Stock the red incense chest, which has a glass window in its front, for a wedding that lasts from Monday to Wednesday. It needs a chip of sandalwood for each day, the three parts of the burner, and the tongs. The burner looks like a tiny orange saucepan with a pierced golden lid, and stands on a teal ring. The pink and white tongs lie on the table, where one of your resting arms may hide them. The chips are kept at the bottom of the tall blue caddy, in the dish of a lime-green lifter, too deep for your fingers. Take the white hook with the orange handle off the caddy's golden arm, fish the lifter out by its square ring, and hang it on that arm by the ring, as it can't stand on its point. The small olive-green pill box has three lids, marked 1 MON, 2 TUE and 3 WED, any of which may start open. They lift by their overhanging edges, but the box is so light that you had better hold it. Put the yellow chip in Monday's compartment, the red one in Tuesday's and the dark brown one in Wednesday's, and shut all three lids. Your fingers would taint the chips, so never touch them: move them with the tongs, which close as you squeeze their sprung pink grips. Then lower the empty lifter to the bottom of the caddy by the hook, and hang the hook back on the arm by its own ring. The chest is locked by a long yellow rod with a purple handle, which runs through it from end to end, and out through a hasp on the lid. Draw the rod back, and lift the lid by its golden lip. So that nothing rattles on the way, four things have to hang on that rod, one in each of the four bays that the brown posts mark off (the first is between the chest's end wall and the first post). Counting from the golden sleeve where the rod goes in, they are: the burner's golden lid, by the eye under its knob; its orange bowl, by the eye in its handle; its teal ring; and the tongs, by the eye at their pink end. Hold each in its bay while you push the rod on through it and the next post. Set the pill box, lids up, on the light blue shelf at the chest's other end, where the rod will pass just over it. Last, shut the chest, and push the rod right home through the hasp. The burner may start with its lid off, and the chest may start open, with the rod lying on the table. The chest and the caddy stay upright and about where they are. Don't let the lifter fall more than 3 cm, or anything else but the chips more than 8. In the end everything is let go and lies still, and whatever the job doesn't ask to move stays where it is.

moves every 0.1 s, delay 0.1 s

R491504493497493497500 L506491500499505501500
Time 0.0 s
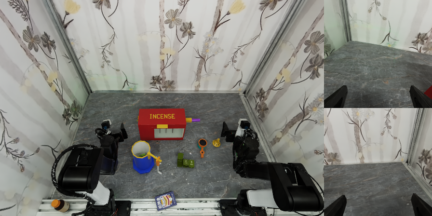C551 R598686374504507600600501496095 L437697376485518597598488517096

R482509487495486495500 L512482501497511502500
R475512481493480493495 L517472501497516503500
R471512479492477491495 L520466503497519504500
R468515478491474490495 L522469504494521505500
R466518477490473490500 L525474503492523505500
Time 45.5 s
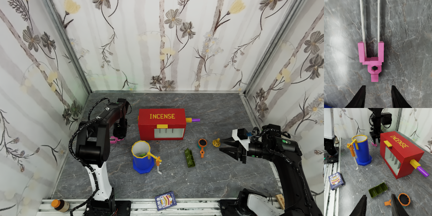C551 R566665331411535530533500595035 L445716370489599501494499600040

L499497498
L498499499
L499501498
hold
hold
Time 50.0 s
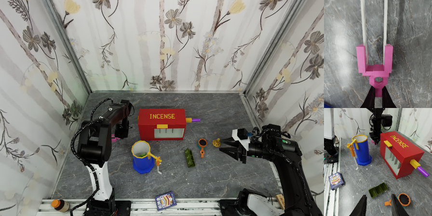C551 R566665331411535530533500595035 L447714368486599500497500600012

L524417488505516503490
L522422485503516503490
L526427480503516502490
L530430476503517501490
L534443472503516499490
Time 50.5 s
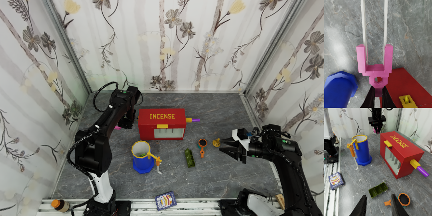C551 R566665331411535530533500595035 L459686368485598511516491598012

L535456471503514498490
L533467471503512496490
L523475479503508496490
L526478482504507494490
L531480481505506492490
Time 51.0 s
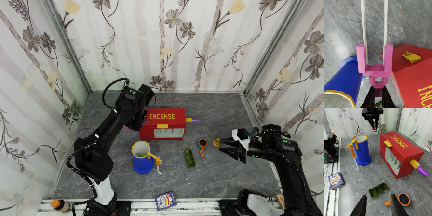C551 R566665331411535530533500595035 L472676359488598515533490594012

L540482477505507490490
L533484481504505490490
L532487481504505490490
L535490482503505490490
L541491479504507489490
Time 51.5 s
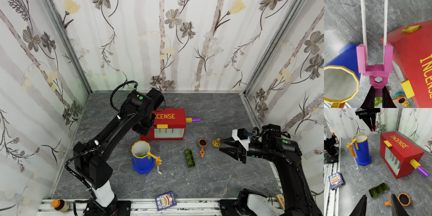C551 R566665331411535530533500595035 L484673352495598518541485590012

L535489483504505489490
L534489483504505489490
L535487482504505488490
L541488479504506488490
L535488482503505489490
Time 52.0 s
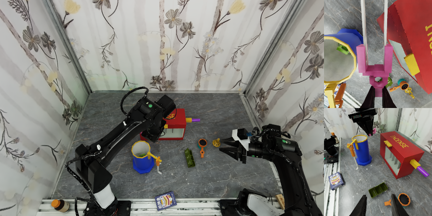C551 R566665331411535530533500595035 L497673345503598520548481586012

L535488483503505488490
L536488483503505488490
L542488479503507487490
L535488482503506488490
L536488483503505488490
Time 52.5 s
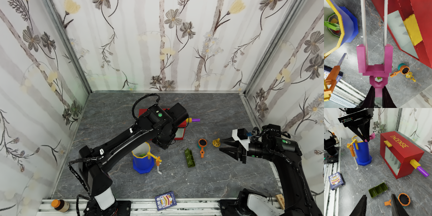C551 R566665331411535530533500595035 L510672338512597522554475580012

L538489483503505488490
L544489480503507487490
L537489484502506489490
L536499488500505491490
L537510489499506494490
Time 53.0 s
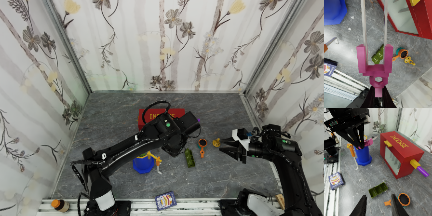C551 R566665331411535530533500595035 L522672331521595523558469575012

L541515487499507494490
L529524493498505498490
L513530501496502502490
L502536508495500506490
L501525508496500504490
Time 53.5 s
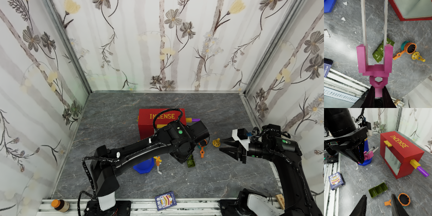C551 R566665331411535530533500595035 L530682328519596519564473572012

L497525511497500504490
L493526512497500505490
L489533513496499508490
L492527511496500506490
L491528512497500507490
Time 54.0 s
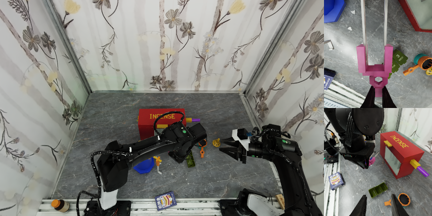C551 R566665331411535530533500595035 L526695331507599514564485576012

L489529513497500507490
L486535515497499510490
L488528513497500508490
L491528511498500507490
L493525509499501504490
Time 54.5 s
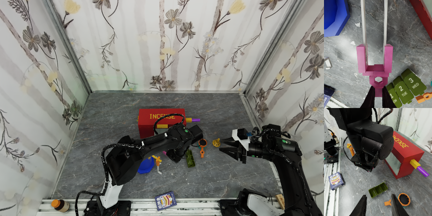C551 R566665331411535530533500595035 L521707335495600508563497577012

L495521507499501503490
L496520506
L499518506
L500518505
L500518504
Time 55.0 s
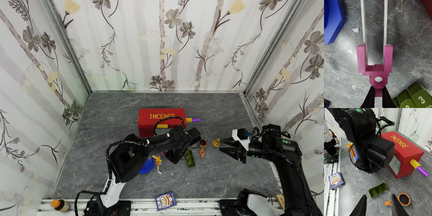C551 R566665331411535530533500595035 L519715336491599507563500577012

L501515504500500500490
L501510505
L501508505
L500508504
L499510503
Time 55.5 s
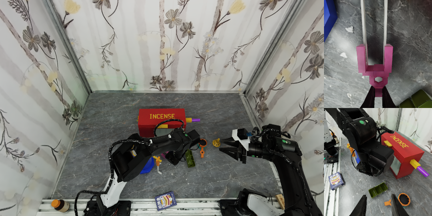C551 R566665331411535530533500595035 L519720337492599507563500577012

L498511503
L498510503
L499506503
L499503503
L499502503
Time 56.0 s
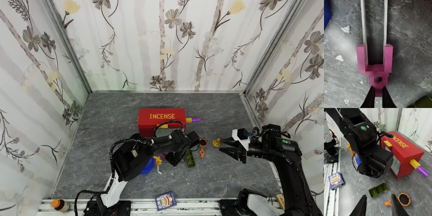C551 R566665331411535530533500595035 L519723337492599507563500577012

L498502503
L498502502
L498502502
hold
hold
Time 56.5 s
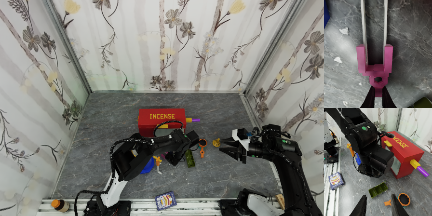C551 R566665331411535530533500595035 L519723338492599507563500578012

hold
hold
L500500500500500500524
L500500500500500500524
L500500500500500500519
hold
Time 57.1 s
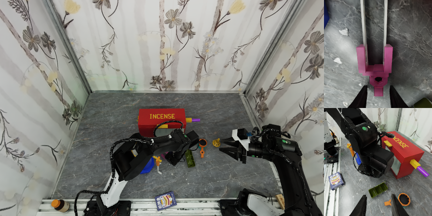C551 R566665331411535530533500595035 L519723338491599507563500577035

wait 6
L500485499501501500500
L501470498
L505459491506507501500
L511448486512512501500
L514445480517517500500
L516445477519520500500
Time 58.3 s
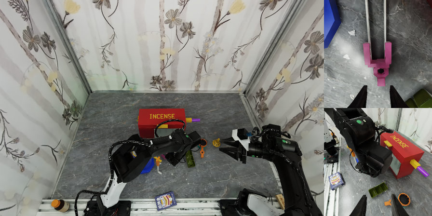C551 R566665331411535530533500595035 L519717335488599512568499573035

L513449479520520500500
L508454481520519501500
L502458480521519502500
L498461478521519502500
L492462477521519502500
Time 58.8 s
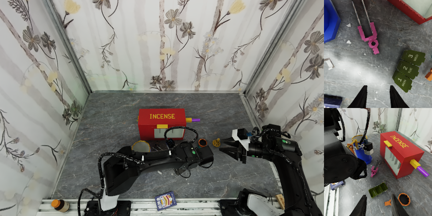C551 R566665331411535530533500595035 L525703325494593536585486551035

L489461477521520501500
L484462476521520500500
L481463475521520499500
L487471485516514497500
L486472485516514497500
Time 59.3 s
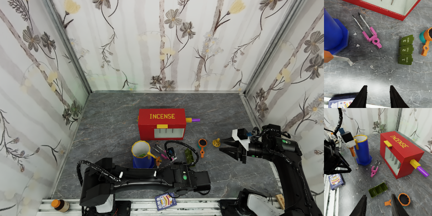C551 R566665331411535530533500595035 L519694312502584555596483523035

L484473483516515497500
L485477485514513498500
L483474481515515497500
L480473482517515498500
L473476485519518499500
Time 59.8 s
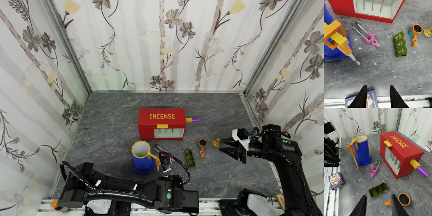C551 R566665331411535530533500595035 L513688304514575565598480502035

L473476491520519499500
L474480504522518499500
L477483511523518500500
L481487518523518500500
L486487520522518499500
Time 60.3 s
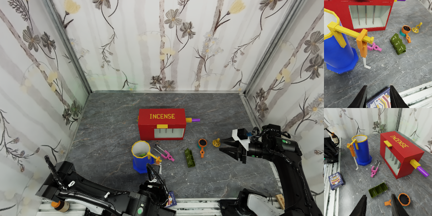C551 R566665331411535530533500595035 L501686302529561574596486474035

L495486515517514497500
L500485514515512497500
L502486514514510497500
L499488514513510497500
L501487510511508497500
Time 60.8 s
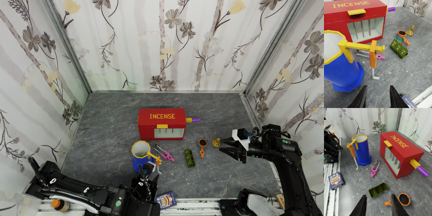C551 R566665331411535530533500595035 L495686308541549577590495456035

L503486507509507496500
L504487506508506496500
L502489507508505496500
L501489507507505496500
L502488507507506495500
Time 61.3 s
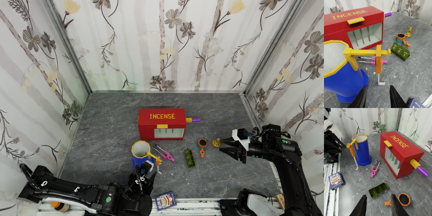C551 R566665331411535530533500595035 L493686311546542578586501449035

L503488504505505495500
L506489501503505495500
L509489498501504495500
L508490498500503494500
L507490498499502493500
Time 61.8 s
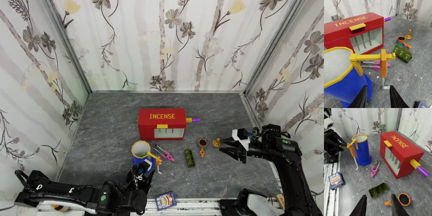C551 R566665331411535530533500595035 L492685313549538579584505446035

L506491498499502493500
L505492498499501494500
L504494499499501496500
L502497499
L501498499
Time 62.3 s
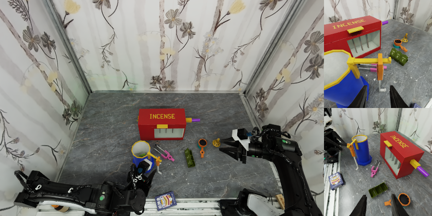C551 R566665331411535530533500595035 L493683313552536578583501444035

hold
hold
L504501505500499499500
L507503510500498499500
L510506514500497500500
L513510514
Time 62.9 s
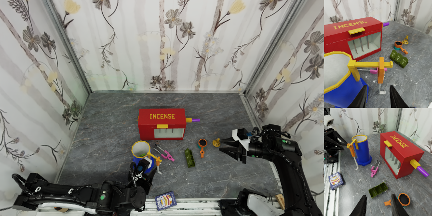C551 R566665331411535530533500595035 L494683315550535579585499447035

L515509512501500501500
L514507510501500500500
L514504507
L510501504
L508501504
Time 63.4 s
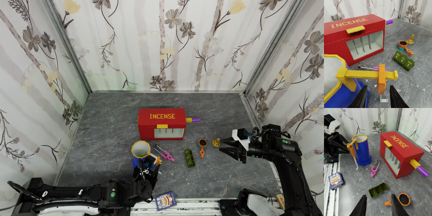C551 R566665331411535530533500595035 L498686320547536580586501449035

L506502505500500499500
L506505507
L506505507500499499500
L506505505
L504503503
